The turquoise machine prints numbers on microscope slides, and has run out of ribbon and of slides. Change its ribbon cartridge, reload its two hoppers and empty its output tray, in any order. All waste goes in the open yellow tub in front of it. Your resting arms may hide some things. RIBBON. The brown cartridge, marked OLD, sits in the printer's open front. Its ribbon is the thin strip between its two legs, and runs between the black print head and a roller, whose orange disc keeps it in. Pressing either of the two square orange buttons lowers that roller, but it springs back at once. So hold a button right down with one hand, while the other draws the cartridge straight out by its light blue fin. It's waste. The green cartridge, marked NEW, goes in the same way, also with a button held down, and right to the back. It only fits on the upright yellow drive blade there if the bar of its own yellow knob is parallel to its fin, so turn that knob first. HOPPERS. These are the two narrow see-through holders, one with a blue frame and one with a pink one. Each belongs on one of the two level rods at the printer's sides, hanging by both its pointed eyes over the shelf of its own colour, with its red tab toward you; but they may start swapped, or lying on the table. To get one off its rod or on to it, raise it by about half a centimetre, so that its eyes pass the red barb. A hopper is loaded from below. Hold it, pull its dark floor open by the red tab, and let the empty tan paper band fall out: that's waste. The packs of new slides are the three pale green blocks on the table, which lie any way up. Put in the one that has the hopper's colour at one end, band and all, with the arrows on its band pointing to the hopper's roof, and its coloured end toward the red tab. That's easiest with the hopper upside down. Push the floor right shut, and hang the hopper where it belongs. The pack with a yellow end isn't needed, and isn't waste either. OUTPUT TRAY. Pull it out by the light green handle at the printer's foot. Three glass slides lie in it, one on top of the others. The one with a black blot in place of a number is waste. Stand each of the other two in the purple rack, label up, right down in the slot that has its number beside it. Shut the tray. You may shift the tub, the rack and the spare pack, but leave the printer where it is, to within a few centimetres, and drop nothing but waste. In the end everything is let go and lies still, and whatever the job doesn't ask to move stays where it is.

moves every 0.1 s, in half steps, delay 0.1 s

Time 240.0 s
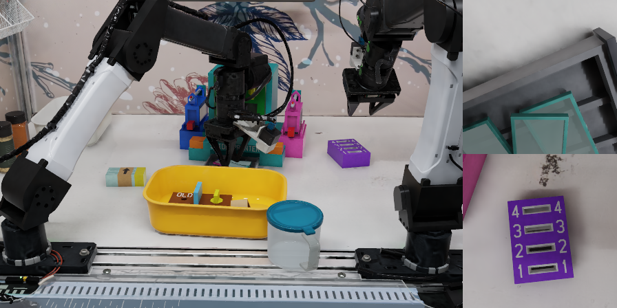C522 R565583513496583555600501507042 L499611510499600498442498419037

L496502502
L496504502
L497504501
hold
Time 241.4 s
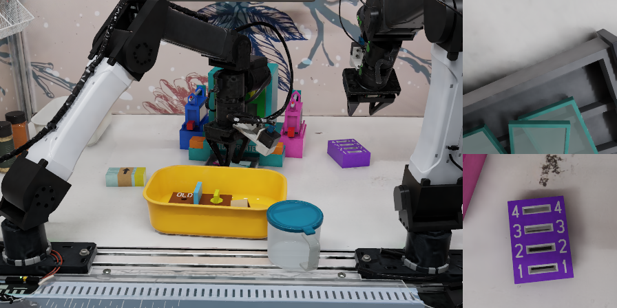C522 R565583513496583555600501507042 L498612510499600498441498419037

L499504502
L499506502
L499508502
L497508501
L497510501
L496510500
L500500500
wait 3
L502500504501500498484
L502500504501500498484
L502500504501500498491
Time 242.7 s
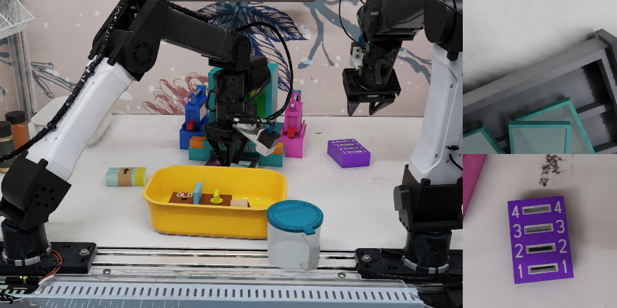C522 R565583513496583555600501507042 L498612510499600497441498419027

hold
hold
hold
L502500501501500498506
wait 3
L500488500
L500476500
L500444500
L500412500
L498422496
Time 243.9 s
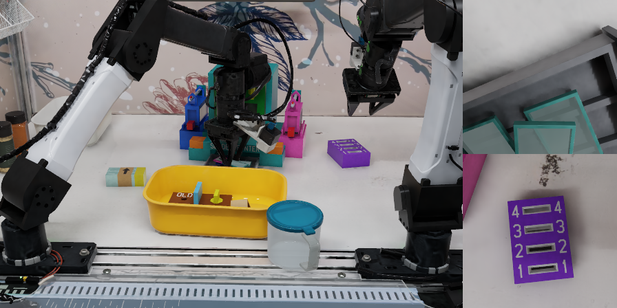C522 R565583513496583555600501507042 L499609512501600499442500419025

L489452487
L485482479493500507500
L485486482494500506500
L489486487
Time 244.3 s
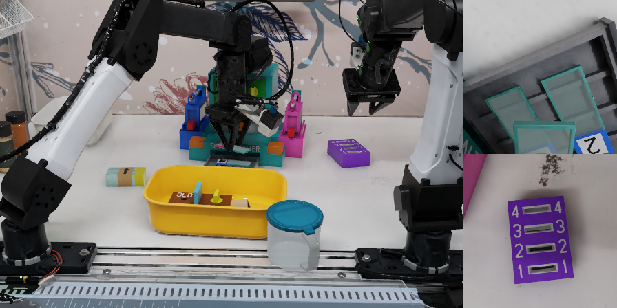C522 R565583513496583555600501507042 L500603512501600500442501419025

L493486489
L495486492
L499486494
L501486498
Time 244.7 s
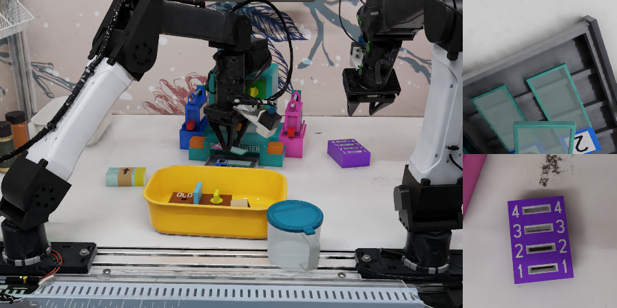C522 R565583513496583555600501507042 L498603511499600498442498419025

L503488499
L503488502
L503490502
L503490502
L503490502
L503492502
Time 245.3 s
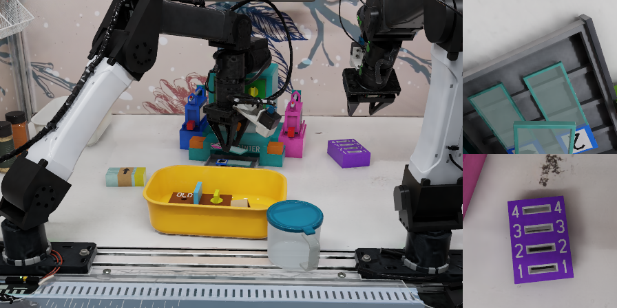C522 R565583513496583555600501507042 L498602510499600497442497419025

L502494501
hold
hold
hold
